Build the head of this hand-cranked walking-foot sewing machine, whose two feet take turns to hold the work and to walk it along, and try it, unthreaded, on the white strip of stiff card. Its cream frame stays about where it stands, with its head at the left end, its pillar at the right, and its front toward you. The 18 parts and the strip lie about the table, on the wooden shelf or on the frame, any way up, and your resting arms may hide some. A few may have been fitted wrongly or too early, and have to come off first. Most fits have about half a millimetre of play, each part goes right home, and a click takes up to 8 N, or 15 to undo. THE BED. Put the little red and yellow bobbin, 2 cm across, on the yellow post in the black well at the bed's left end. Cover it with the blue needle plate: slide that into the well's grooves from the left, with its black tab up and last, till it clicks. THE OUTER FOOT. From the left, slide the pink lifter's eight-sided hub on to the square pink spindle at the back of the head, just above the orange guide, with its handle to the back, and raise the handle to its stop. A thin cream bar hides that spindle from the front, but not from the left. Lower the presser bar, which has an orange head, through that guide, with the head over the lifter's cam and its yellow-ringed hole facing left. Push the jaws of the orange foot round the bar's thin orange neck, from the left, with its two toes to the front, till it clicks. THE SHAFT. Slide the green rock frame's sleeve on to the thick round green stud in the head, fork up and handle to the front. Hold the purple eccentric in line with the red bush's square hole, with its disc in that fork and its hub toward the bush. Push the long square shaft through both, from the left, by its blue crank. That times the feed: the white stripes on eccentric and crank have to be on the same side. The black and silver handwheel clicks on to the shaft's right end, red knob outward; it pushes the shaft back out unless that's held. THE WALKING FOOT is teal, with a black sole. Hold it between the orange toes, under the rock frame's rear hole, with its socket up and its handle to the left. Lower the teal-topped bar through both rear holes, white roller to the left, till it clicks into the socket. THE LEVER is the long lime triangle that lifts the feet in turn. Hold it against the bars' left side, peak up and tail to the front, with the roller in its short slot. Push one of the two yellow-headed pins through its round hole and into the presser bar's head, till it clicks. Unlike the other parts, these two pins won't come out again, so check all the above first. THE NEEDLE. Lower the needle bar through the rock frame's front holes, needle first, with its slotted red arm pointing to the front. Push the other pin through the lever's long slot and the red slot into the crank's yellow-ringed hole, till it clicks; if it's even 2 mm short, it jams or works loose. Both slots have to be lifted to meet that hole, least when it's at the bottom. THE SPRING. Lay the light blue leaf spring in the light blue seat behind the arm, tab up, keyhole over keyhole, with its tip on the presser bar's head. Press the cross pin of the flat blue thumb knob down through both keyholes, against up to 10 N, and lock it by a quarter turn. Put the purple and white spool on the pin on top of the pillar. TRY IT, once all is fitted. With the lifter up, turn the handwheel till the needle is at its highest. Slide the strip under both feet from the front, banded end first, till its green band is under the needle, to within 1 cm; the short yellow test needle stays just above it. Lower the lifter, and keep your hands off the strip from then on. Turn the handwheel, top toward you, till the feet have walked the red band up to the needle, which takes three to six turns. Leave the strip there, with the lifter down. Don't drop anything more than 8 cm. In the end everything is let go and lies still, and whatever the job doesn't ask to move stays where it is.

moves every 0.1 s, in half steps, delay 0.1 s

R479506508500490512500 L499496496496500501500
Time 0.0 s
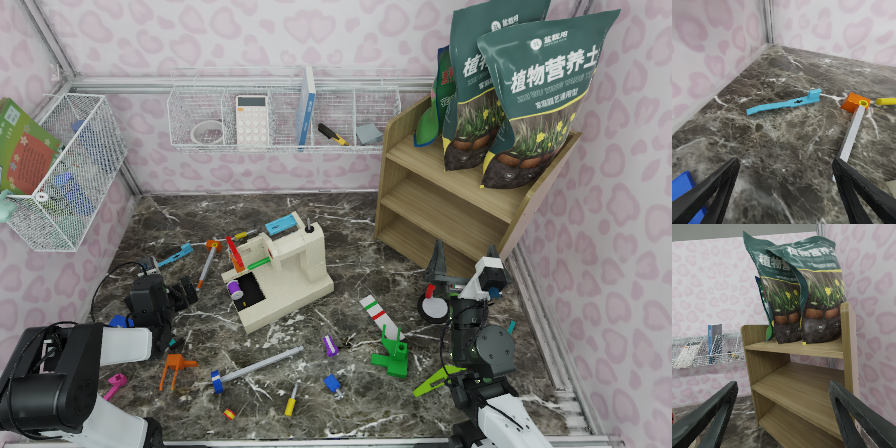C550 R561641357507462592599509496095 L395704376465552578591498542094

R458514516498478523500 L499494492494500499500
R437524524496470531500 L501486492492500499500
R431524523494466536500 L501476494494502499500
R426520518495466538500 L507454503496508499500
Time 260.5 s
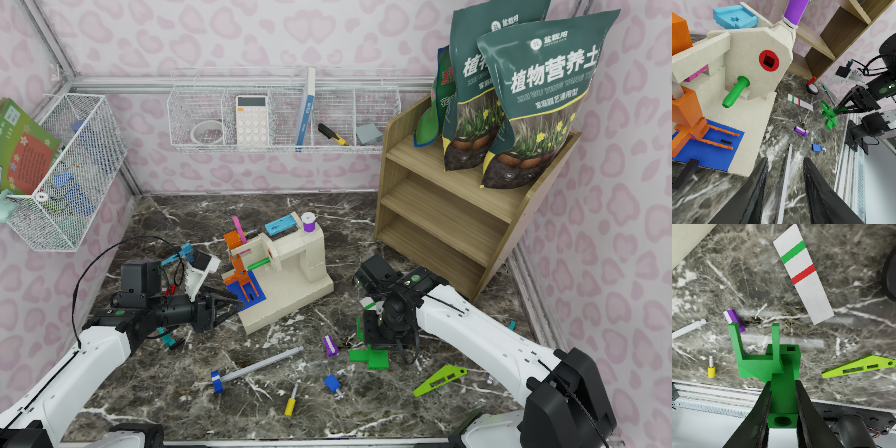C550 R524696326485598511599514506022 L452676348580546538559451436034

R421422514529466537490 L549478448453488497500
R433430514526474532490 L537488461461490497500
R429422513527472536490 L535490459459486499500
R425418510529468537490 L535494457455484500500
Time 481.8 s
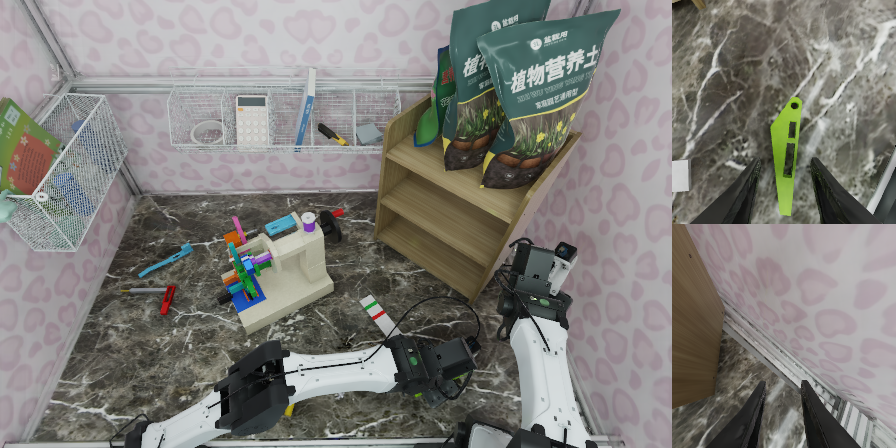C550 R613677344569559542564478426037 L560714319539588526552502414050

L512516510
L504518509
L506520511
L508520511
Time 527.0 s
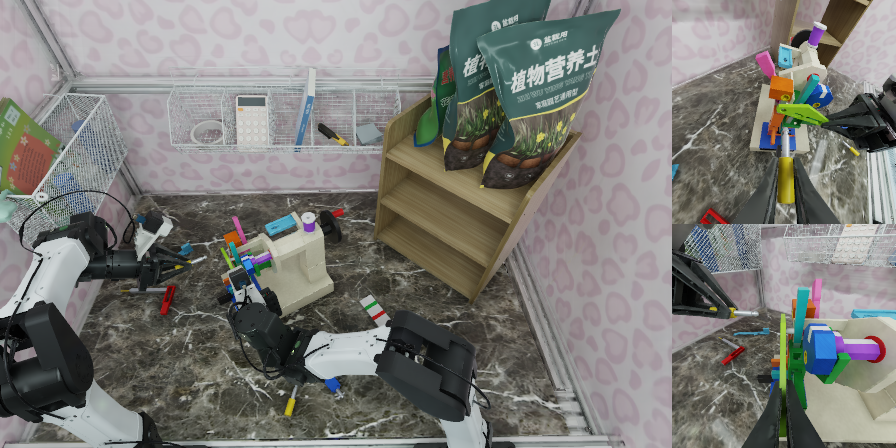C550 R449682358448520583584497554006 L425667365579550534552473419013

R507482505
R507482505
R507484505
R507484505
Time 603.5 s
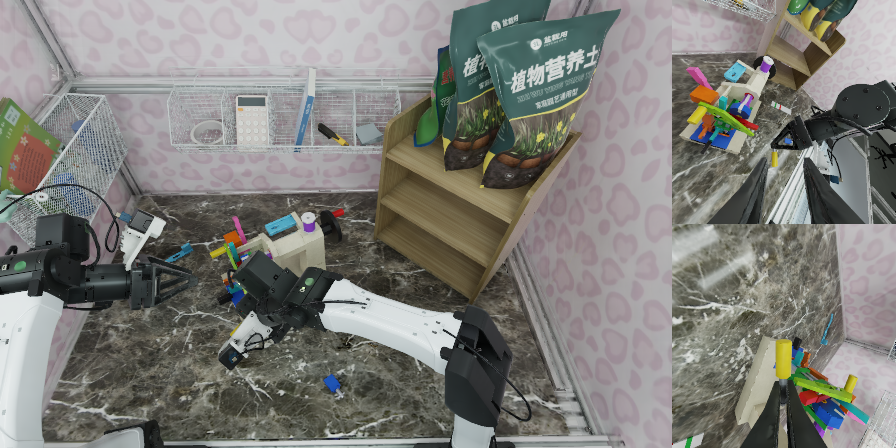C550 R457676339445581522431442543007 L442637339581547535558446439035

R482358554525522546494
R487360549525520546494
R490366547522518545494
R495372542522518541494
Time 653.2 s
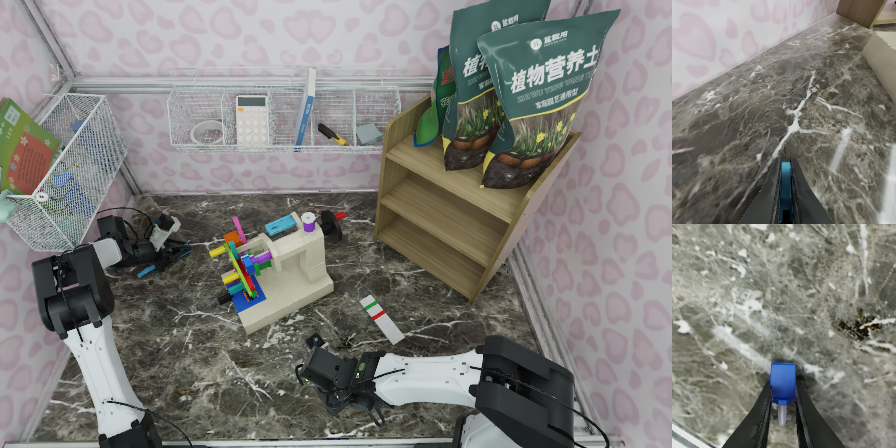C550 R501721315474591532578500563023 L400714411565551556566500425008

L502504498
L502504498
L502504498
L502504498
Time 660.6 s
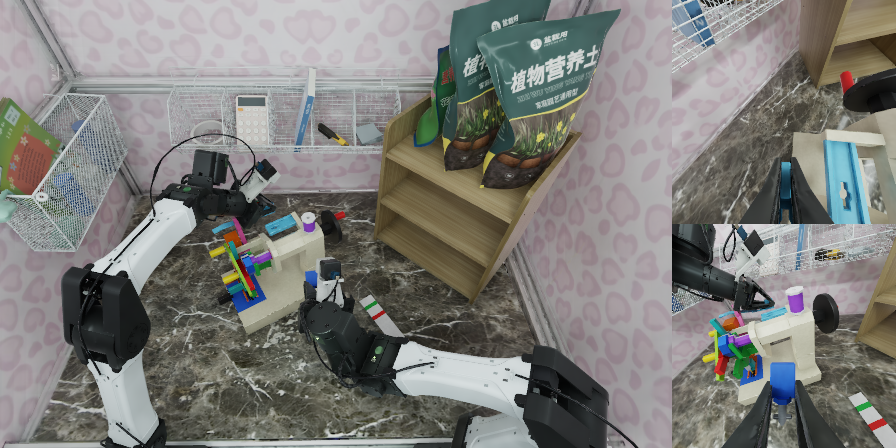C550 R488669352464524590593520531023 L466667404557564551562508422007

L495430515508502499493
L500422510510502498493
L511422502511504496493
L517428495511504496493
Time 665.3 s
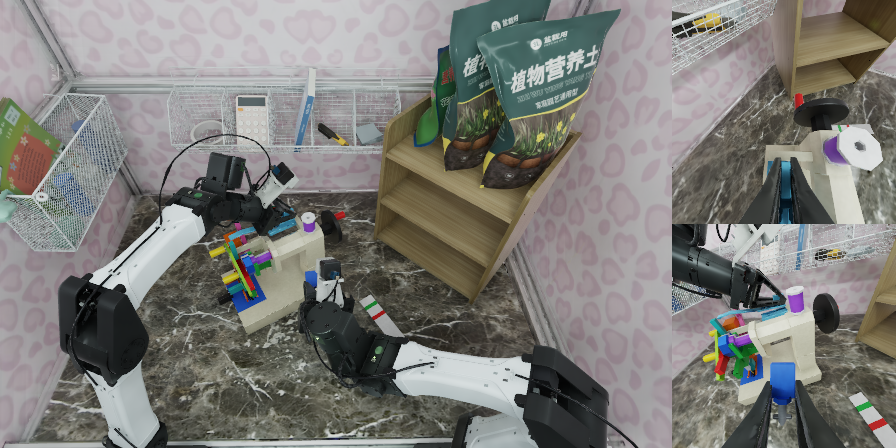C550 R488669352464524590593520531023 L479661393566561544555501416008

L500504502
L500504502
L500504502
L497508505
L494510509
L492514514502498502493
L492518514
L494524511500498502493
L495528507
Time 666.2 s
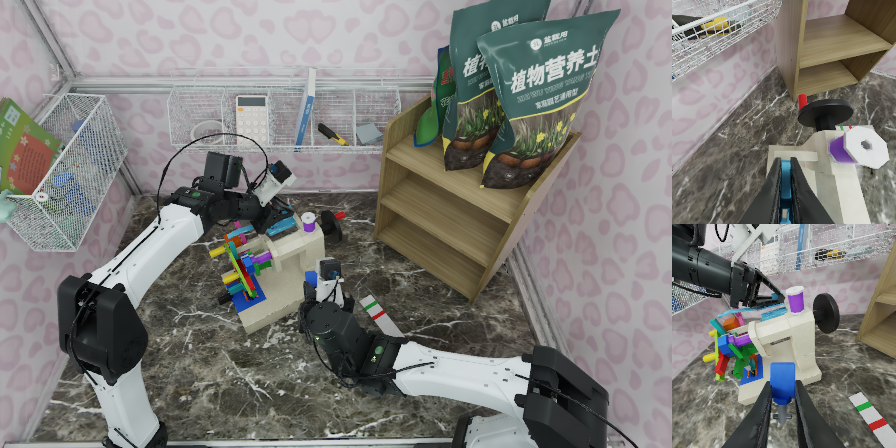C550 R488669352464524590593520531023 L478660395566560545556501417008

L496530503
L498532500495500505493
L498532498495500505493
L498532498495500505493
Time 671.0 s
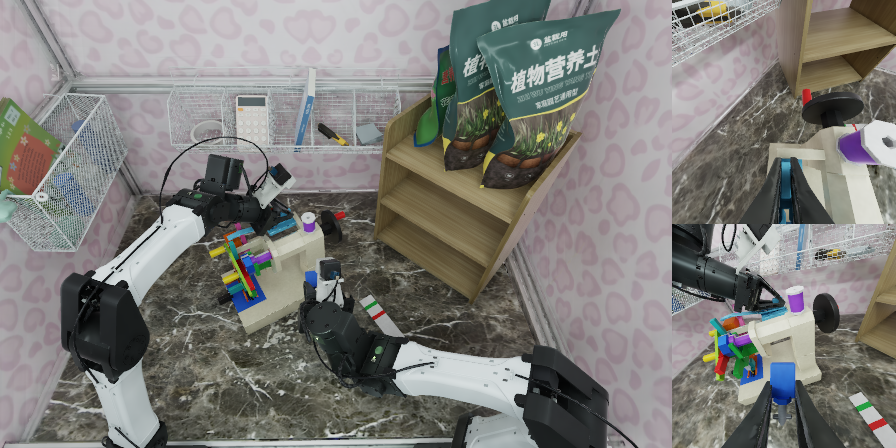C550 R488669352464524590593520531023 L478663396565561545556501417008

L510510500
L510512500
L510514500
L510516498
L509520496
L509520496
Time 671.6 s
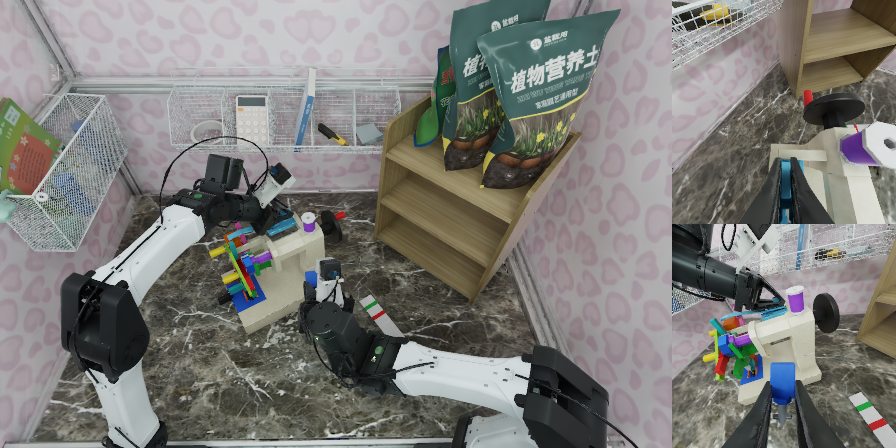C550 R488669352464524590593520531023 L478663396565561546557502418008

L509520496
L509516496
L509516496
L509516496
L509516494
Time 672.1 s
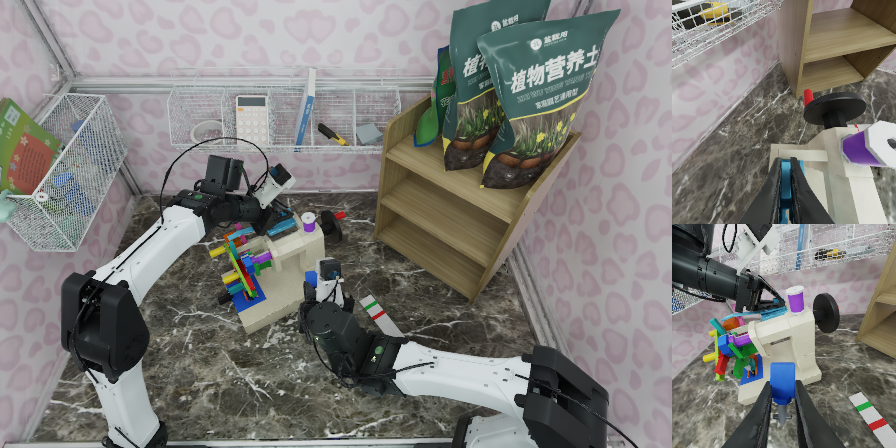C550 R488669352464524590593520531023 L478664396565561546557502418008

L507514495
L506510497
L504510497
L502510498
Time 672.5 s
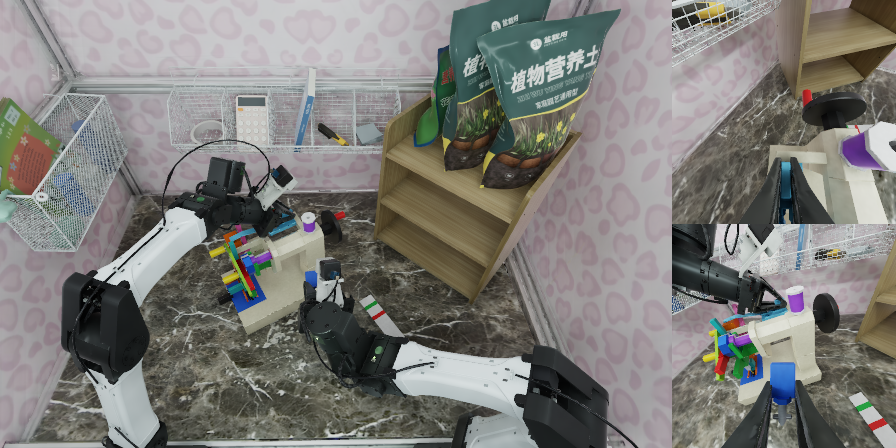C550 R488669352464524590593520531023 L478664396565560546556502417008

L502510498
L502510498
L500500500500500500493
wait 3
L499500496496502501493
L500502490494504503493
L501502492494504503493
L501502494496504501493
L501504496
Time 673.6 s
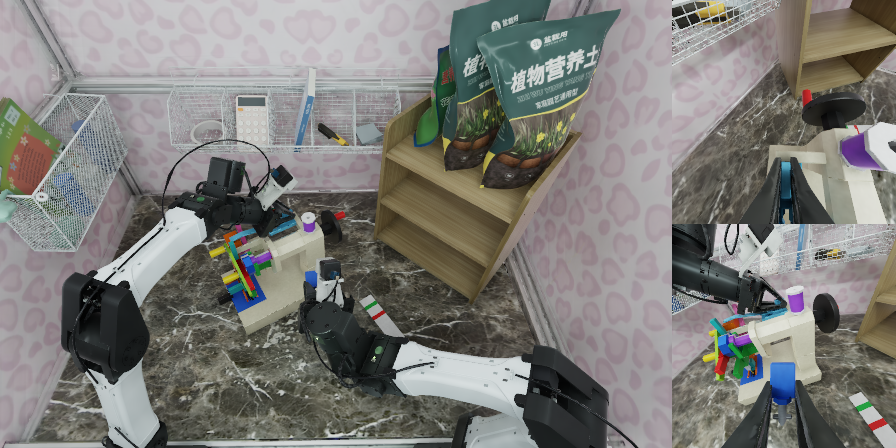C550 R488669352464524590593520531023 L479664396565560546556502417008

L501508496
L501510496
L501512496
L501512496
L501512496
L501512496
L501512496
L501510496
L501510496
L501510496
L501510496
L501510496
L501510496
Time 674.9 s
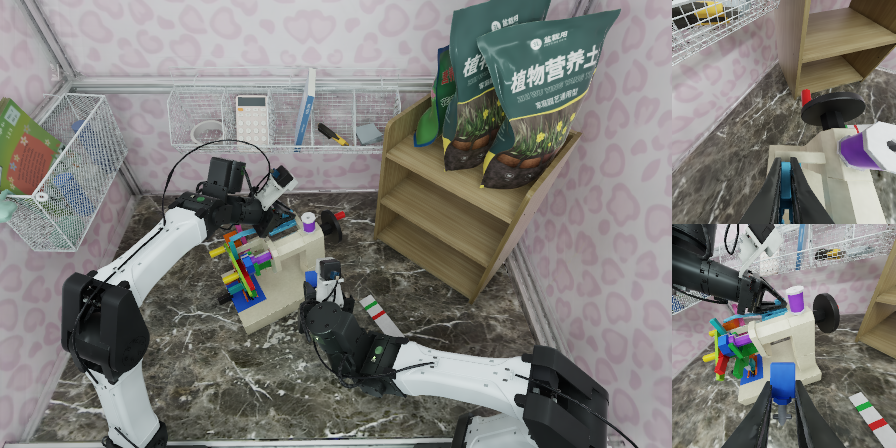C550 R488669352464524590593520531023 L479664396565560546556502417008

L501510496
L499510496
L500504500
hold
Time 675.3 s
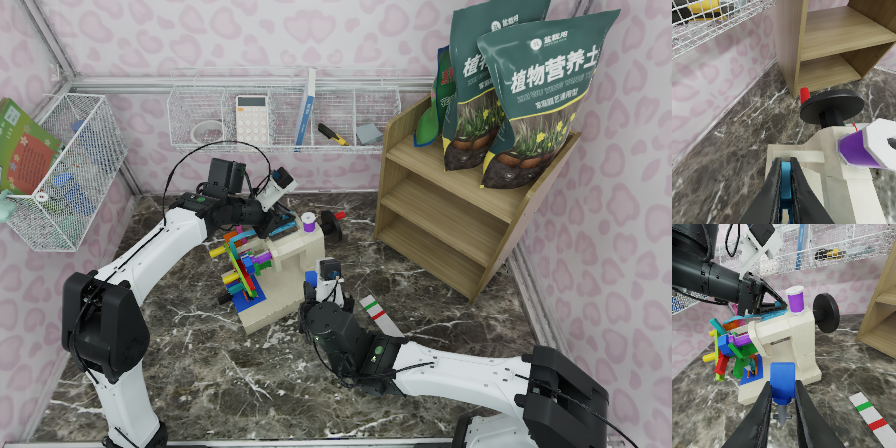C550 R488669352464524590593520531023 L479665395566561544555501417008

hold
L500502500498500500521
L498502502498500500521
L498500502498500500516
L496500509
L494500509
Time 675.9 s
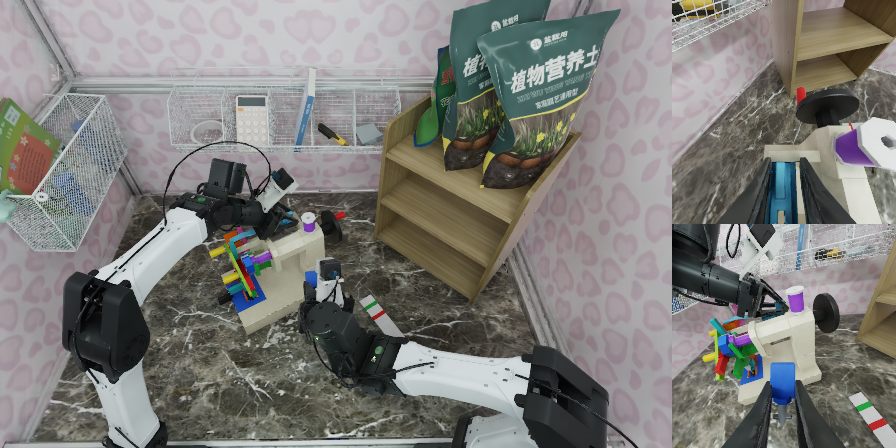C550 R488669352464524590593520531023 L479665394567561542554499416027

L494500509
L495500507
L497500505
L497500505
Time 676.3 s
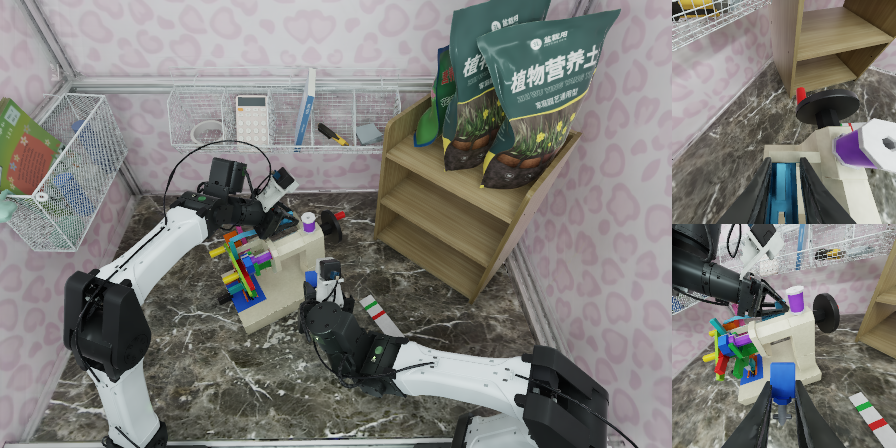C550 R488669352464524590593520531023 L479665394567561542554499416027

L495500505
L497500505
L497498505
L499498504
L498498502
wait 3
R491474504512494498490 L494486491496500503500
R481448508524488496490 L489476484491500504500
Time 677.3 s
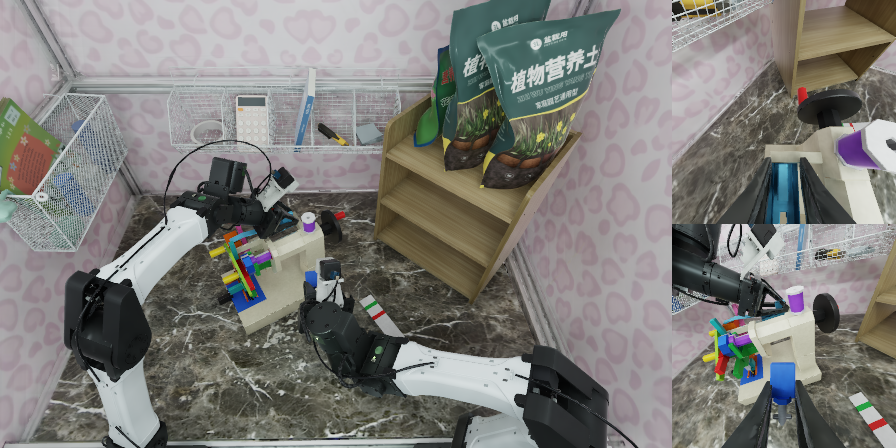C550 R488669352464524590593520532023 L479665395566562542554499416027

R477430508534484496490 L485444472488502502500
R477420510538484495490 L486412466489504498500
R481424508536486495490 L488408443486506490500
R485432507534488496490 L488422423479508486500
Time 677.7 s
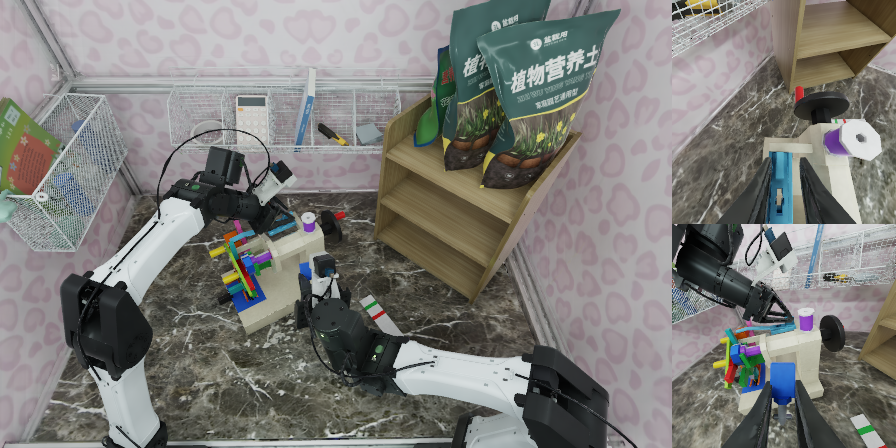C550 R486662354459514590591513539023 L477659393564566540555497417027

R489440504530490497490 L490440402470512483500
R491444504528492495490 L495424395470510479500
R492450501526492495490 L499404394473508474500
R492452501526494495490 L501394396475506474500
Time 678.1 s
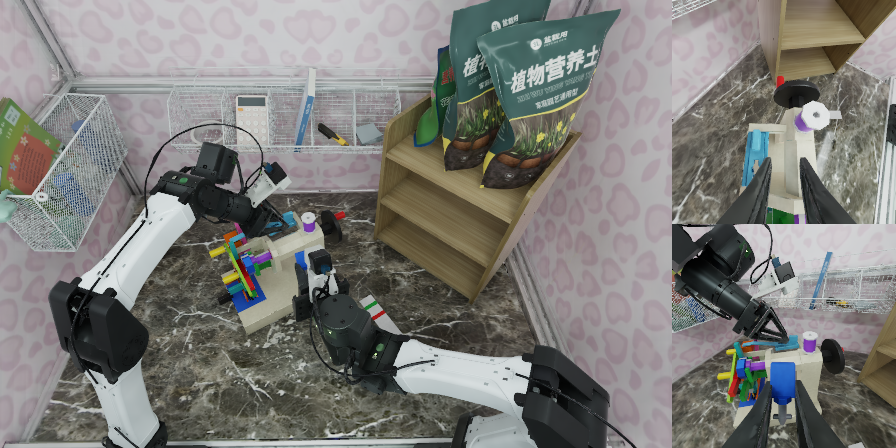C550 R485654355456503590590505543023 L475656382565571527553483417027

R494458503522494496490 L503392396473506474500
R494466503519496494490 L507398397471506477500
R494472503517496495490 L508408401472506479500
R494478501513496495490 L509426417478506482500
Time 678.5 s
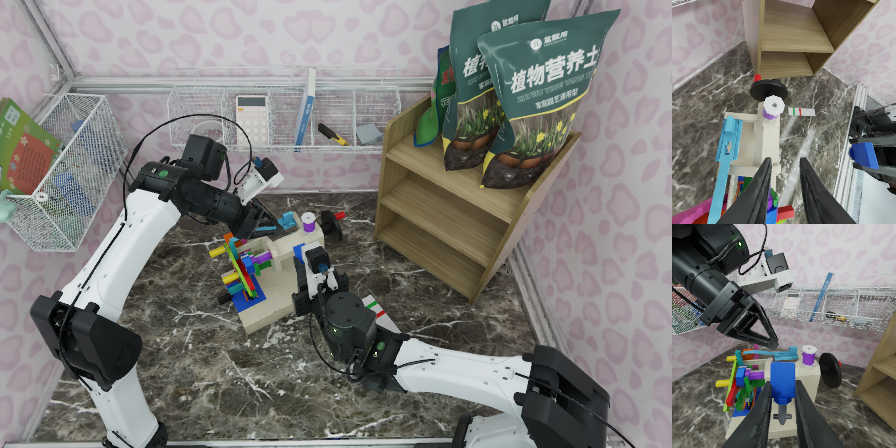C550 R484649356455497589589498545023 L475646372569570518551469420027

R496482501510496498490 L511432425483506483500
R496486499506498501490 L514432430487508484500
R496488499 L516430434489508484500
R496490499 L515434438491508483500
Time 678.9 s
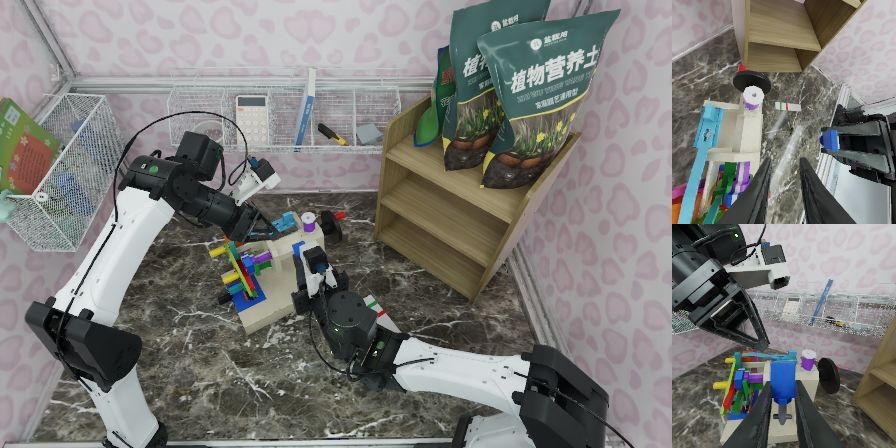C550 R484648356455495589589495545023 L475641365571570511551461423027

R496490499 L515446446491506485500
R496490499 L512456457493504485500
R496492499 L515458461495506487500
R498496498 L517460462497508486500
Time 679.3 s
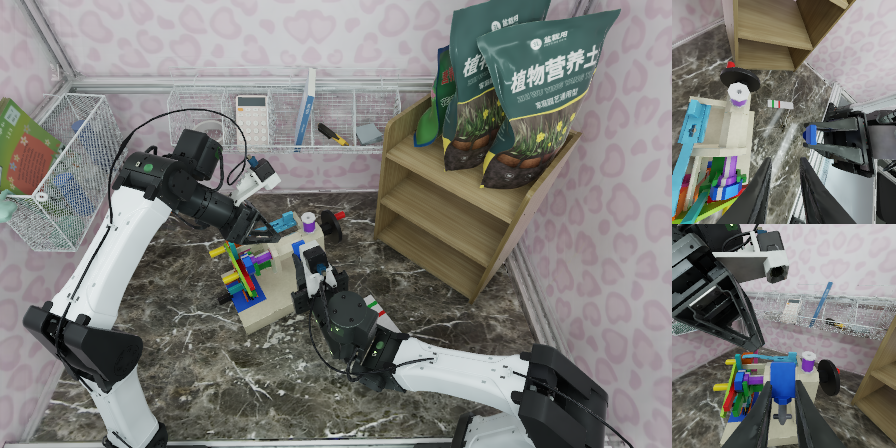C550 R484647356455493589589495545023 L476638361571570507550457425027

R498496498 L521462460499508486500
L521464461499508486500
L520466464499508486500
L515466469499506486500
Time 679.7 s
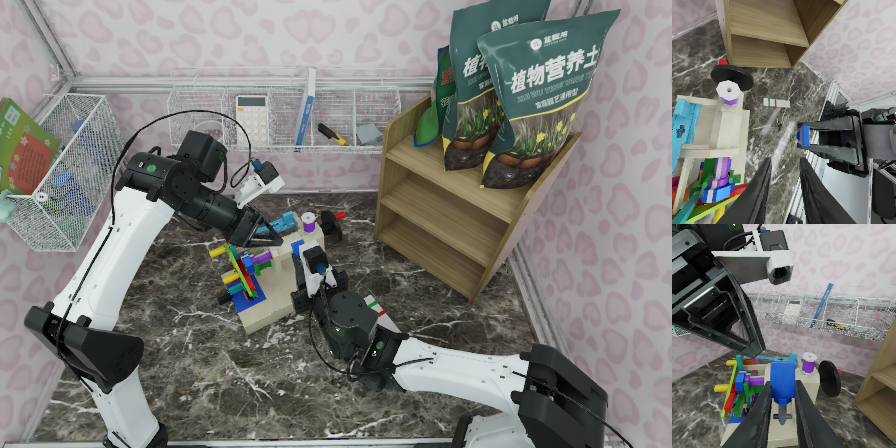C550 R484647356454493589589495545023 L477638359571570504548456424027

L511466472499506486500
L509466474499504486500
L509466474501504486500
L509466474501504486500
L509464474501504486500
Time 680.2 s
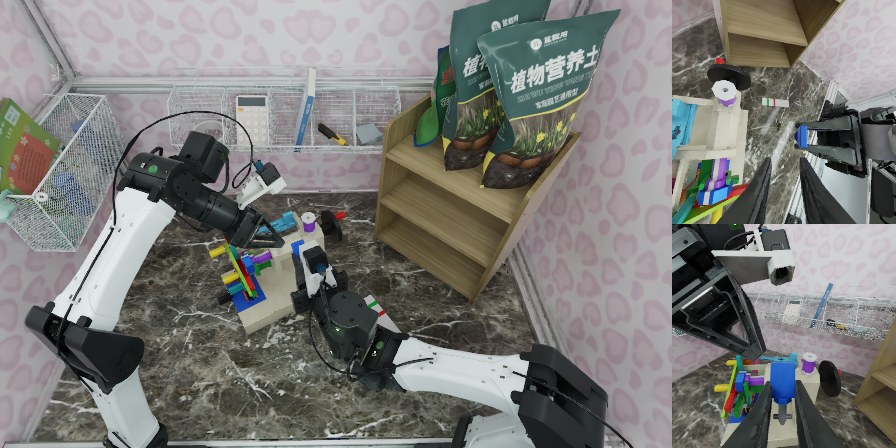C550 R484647356454493589589495545023 L478639358571570503548455424027

L509462480503504485500
L508472486504504489500
L506486497503502493500
L505498503
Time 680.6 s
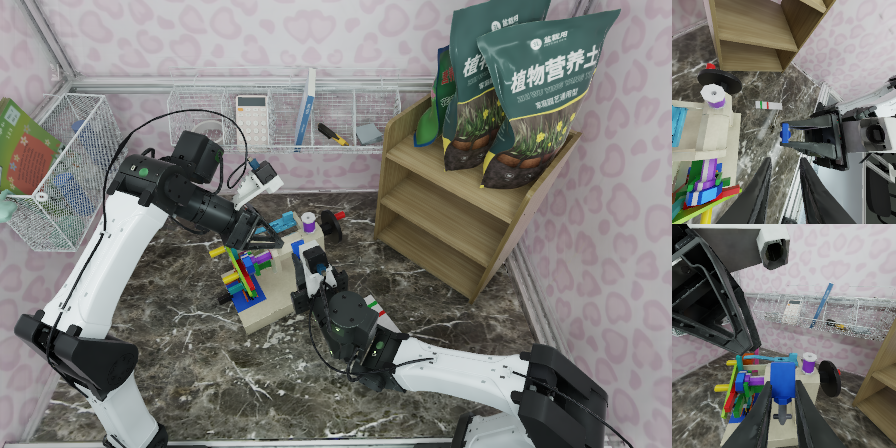C550 R484647356454493589589495545023 L478634354575566502544453423027

L501502504
L501504504
L500506502
L498506502
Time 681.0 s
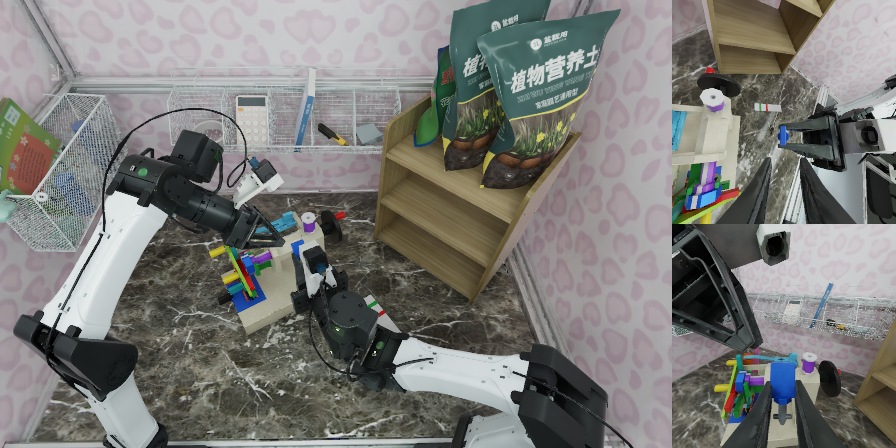C550 R484647356454493589589495545023 L479633354576565503543453423027

L498504502
L498502502
hold
L514508510504498497500
L528514517505498495500
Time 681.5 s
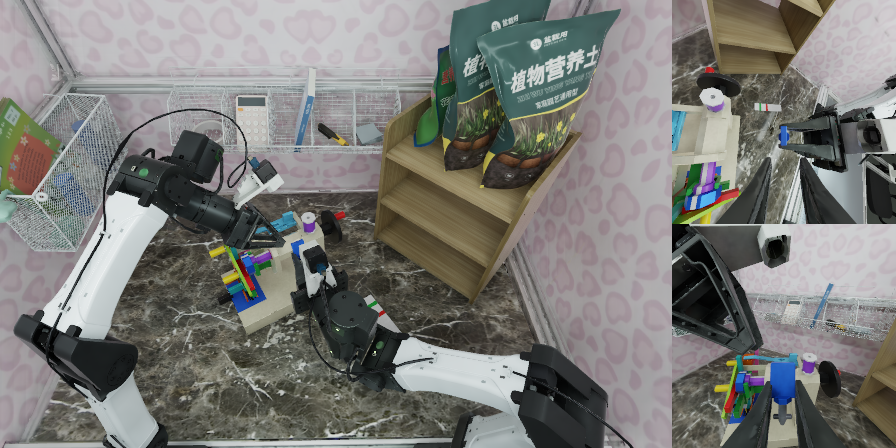C550 R484647356454493589589495545023 L479633354576565503543453423027

L528514517507498495500
L525508516507498495500
L521504512507498495500
L520504507506498497500
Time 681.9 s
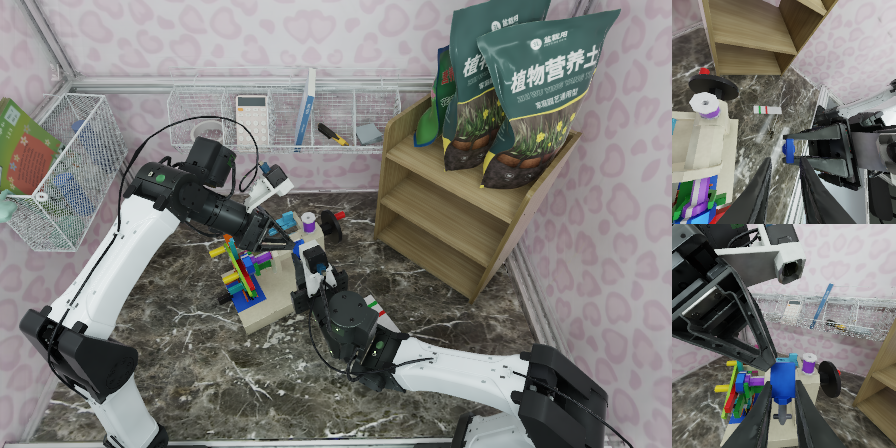C550 R484647356454493589589495545023 L483638356577564502542452423027

L515502503506498497500
L510500500
L508502499504498499500
L508502497
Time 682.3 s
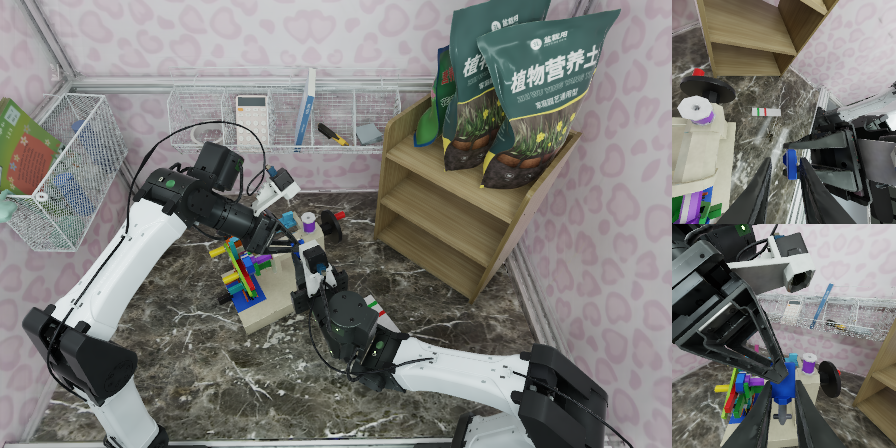C550 R484647356454493589589495545023 L486640356577563502541451423027

L509504494502500502500
L505506495
hold
hold
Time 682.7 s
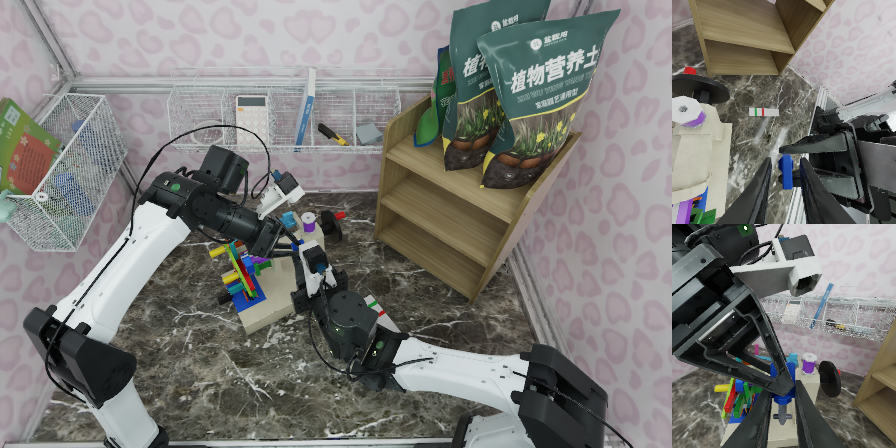C550 R484647356454493589589495545023 L487641355578563500541450423027

L496498503
L496496501
L498496500
hold
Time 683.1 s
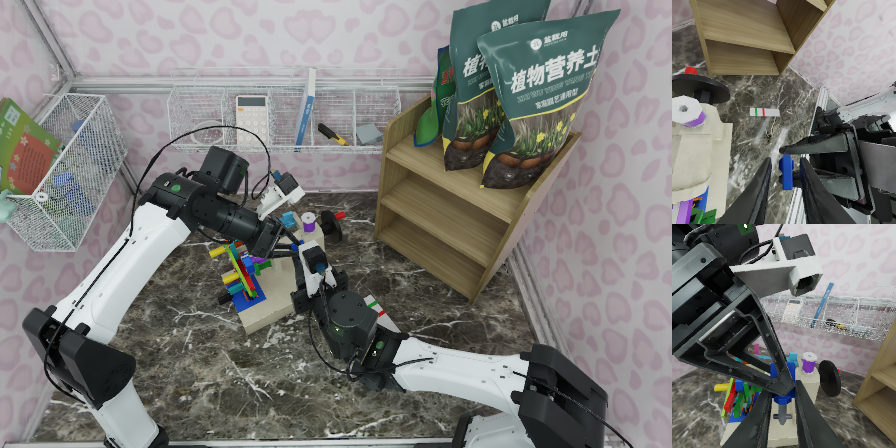C550 R484647356454493589589495546023 L487641355577563501541451423027

hold
hold
hold
hold
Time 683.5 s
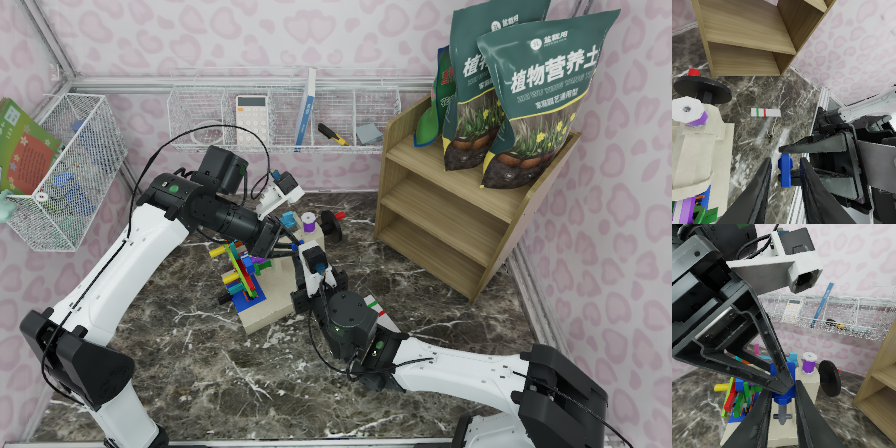C550 R484647356454493589589495546023 L487641355577564502542452423027

hold
L500502502498500500472
L500502502498500500472
L500502502498500500490
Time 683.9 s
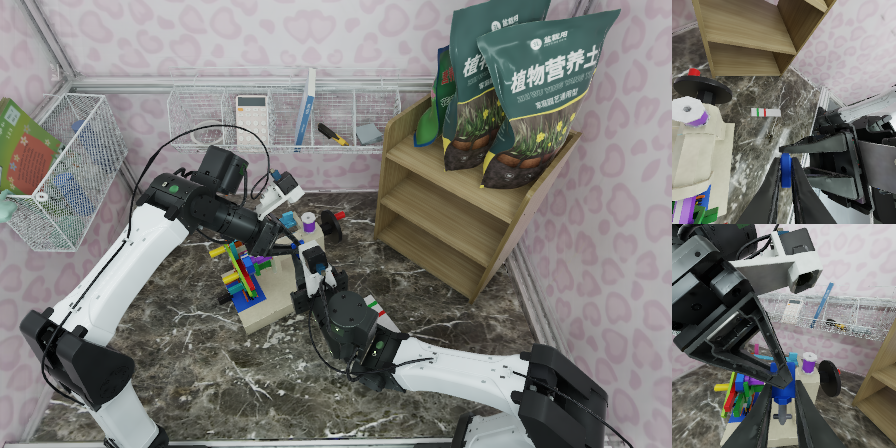C550 R484647356454493589589495545023 L487641355577564503542452423009

L500502500498500500493
L500502500498500500493
L500502500498500500493
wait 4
R500498500500500500527
R500498500500500500527
R500498500500500500523
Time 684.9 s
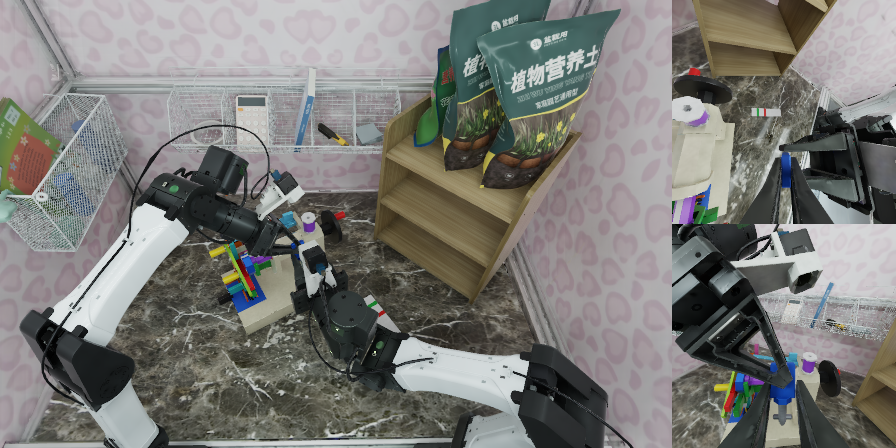C550 R484647356454493589589495545037 L487641355577564502542452423007

hold
hold
hold
hold
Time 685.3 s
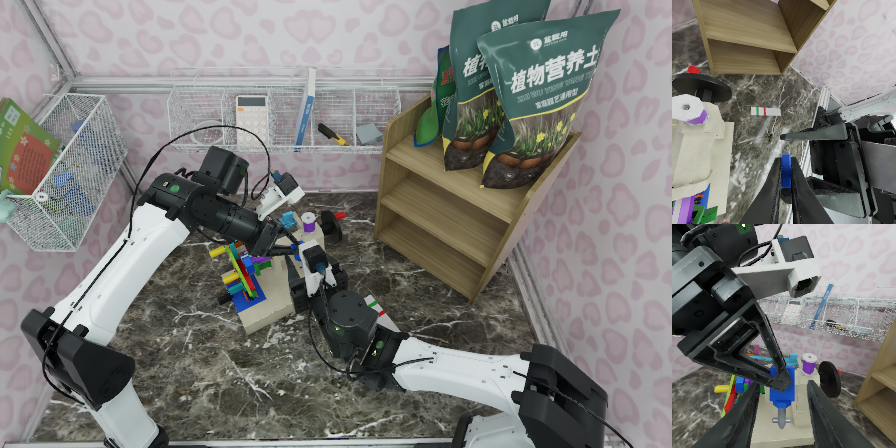C550 R484647356454493589589495545049 L487641355577564502542452423007

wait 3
R512506486500502498500 L489504528513498506493
R523510471498504498500 L478510557526496509493
R525512469498506498500 L478512557527496511493
R524534463494506491500 L467516573531494515493
R520558464489508486500 L463516584538494517493
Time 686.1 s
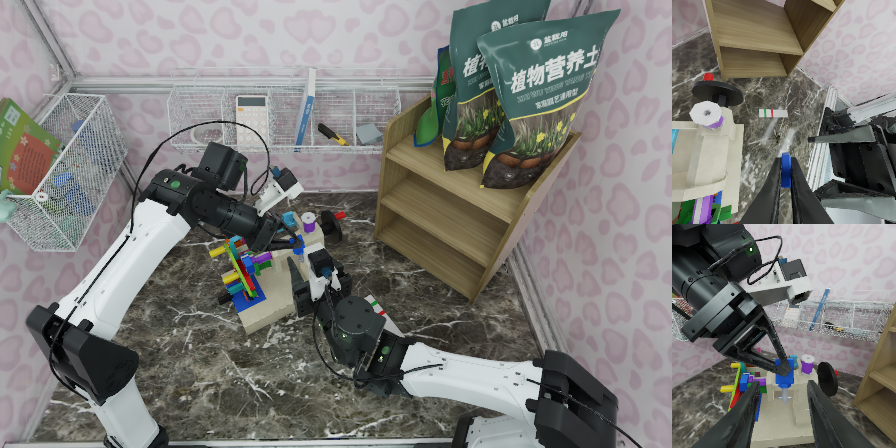C550 R486644353454490588589497545049 L486642360575566507544458421007

R517564468489506482500 L467510575535494516493
R505578495486510478500 L465512574533496516493
R494588521481512475500 L463510576533496516493
R489590528481512475500 L466508571531496515493
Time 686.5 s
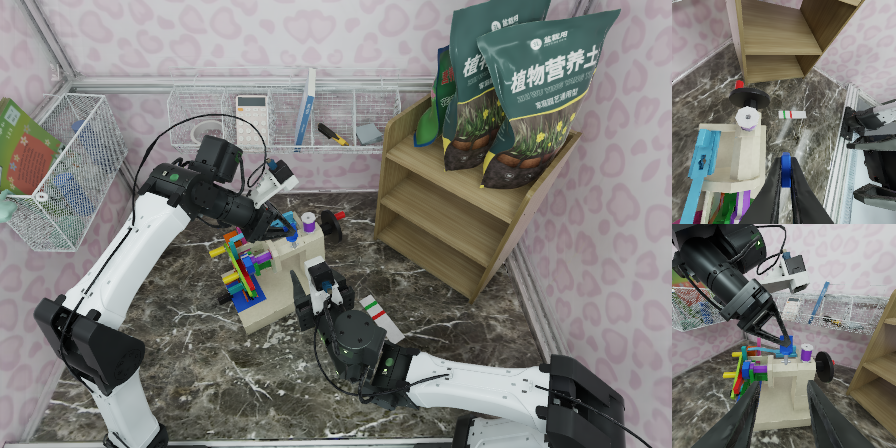C550 R487648349455494589589495545049 L482644368571569516548469418007

R482590534481512475500 L462510572529494515493
R483574538484514481500 L460508570530496517493
R489550530490512488500 L460504570529496515493
R499534518492508491500 L460504568529496515493
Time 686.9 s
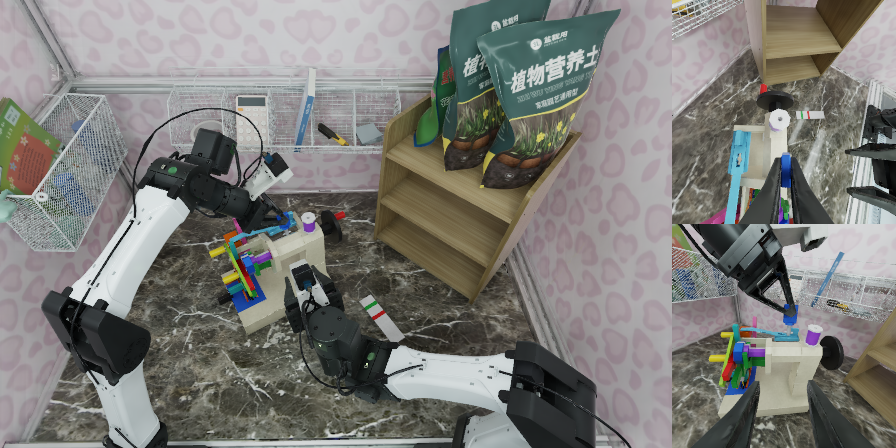C550 R483661353459508591590487541049 L477646378566571526552483416007

R508520509495506495500 L466504559525496514493
R509514506497506496500 L469504554523496512493
R507512505497506496500 L475504549522498510493
R507512505498506498500 L474506547520498511493
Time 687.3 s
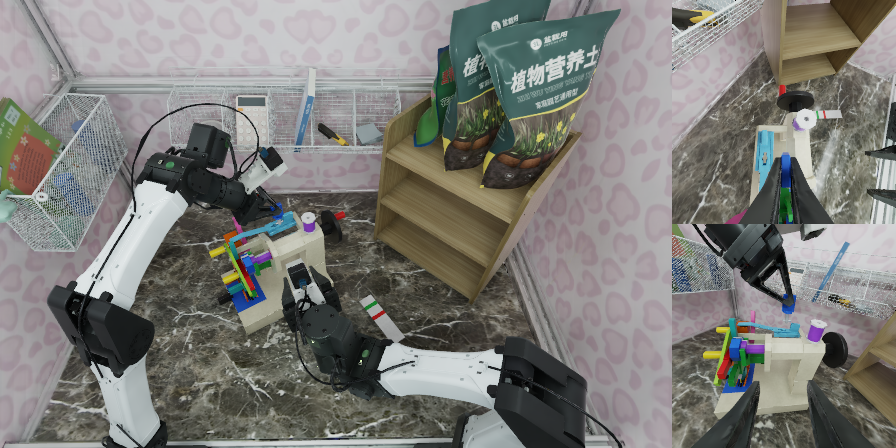C550 R482663354460510591590486541049 L473647384562572532553492416007

R507510505 L479514542518498507493
R505510503 L484520535515498505493
R503508504 L485520529513498504493
R500508502 L486520521509498504493
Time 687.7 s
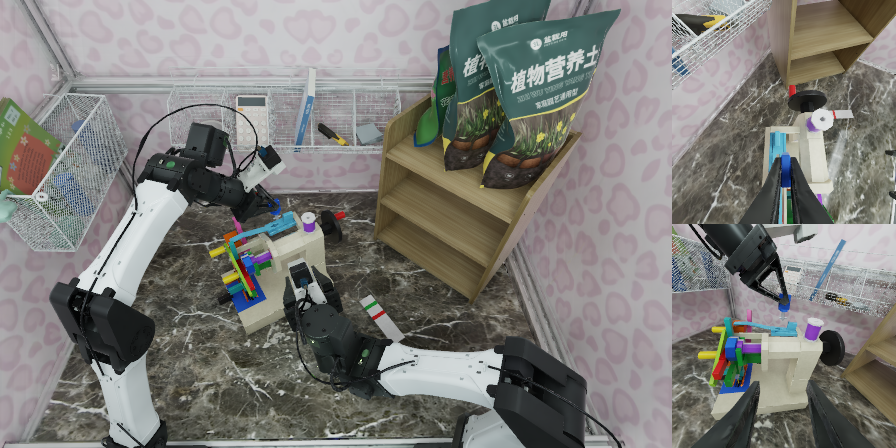C550 R483664355462510592591486539049 L472648388561571536553497416007

R500504500 L485512517509498504493
L486512513507498505493
L485518509505496505493
L485516507505496505493
